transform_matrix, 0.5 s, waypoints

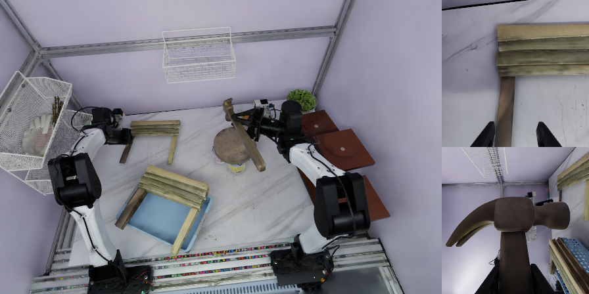R 404 -127 303, 42 91 -6, -5 -4 -100, 28. L 555 338 79, 53 -9 -85, -14 -99 2, 42. Camera -121 -43 913, 57 -3 -82, -10 -99 -3
right matrix: 0.906 -0.048 0.421 0.404 -0.423 -0.040 0.905 -0.127 -0.026 -0.998 -0.057 0.303; gripper: 0.028
left matrix: 0.840 -0.136 0.525 0.555 -0.107 -0.991 -0.086 0.338 0.532 0.016 -0.847 0.079; gripper: 0.042

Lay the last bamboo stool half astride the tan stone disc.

right matrix: 0.907 -0.050 0.417 0.404 -0.419 -0.039 0.907 -0.127 -0.029 -0.998 -0.056 0.302; gripper: 0.000
left matrix: 0.830 -0.114 0.546 0.565 -0.091 -0.994 -0.068 0.345 0.550 0.007 -0.835 0.081; gripper: 0.043
